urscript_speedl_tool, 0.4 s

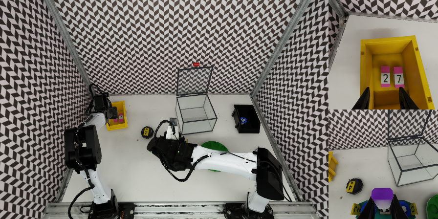R 29 658 408, 4 38 92, 100 1 -5, 21. L -324 777 617, -9 72 68, 99 0 13, 42. Camera 886, -1 77 63, 100 1 0

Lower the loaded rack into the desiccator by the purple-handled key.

speedl(in_tool([-0.009, -0.002, -0.004, 0.00, 0.00, 0.01]), a=5) # right
rq_move(242) # right
speedl(in_tool([0.000, 0.000, 0.000, 0.00, 0.00, 0.00]), a=5) # left
rq_move(141) # left
